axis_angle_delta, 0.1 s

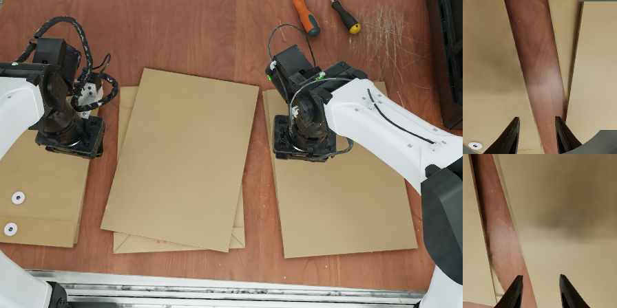R 293 -91 63, -2 10 -99, -3 -99 -10, 40. L 297 284 58, -2 -4 -100, -18 -98 4, 41. Camera -1 -1 878, 34 3 -94, 2 -100 -2

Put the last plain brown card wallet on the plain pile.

right position: 0.3 6.4 0.4; rotation: -0.29 -0.07 -0.96 8.4; gripper: 4.0
left position: 2.8 -4.6 0.2; rotation: -0.41 -0.05 0.91 1.6; gripper: 4.0
